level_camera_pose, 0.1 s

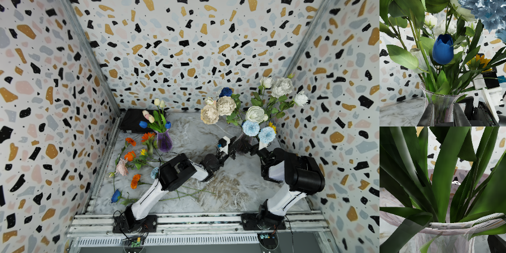R 355 725 527, -44 -1 90, 90 1 44, 93. L 251 661 469, 68 -42 61, 60 -17 -78, 18. Camera 881, 1 76 64, 100 -1 0
R589681382456499590590501544093 L563665367568458561560483422018

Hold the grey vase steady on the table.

R587680385455497589589500545093 L563665367568459561560483422018
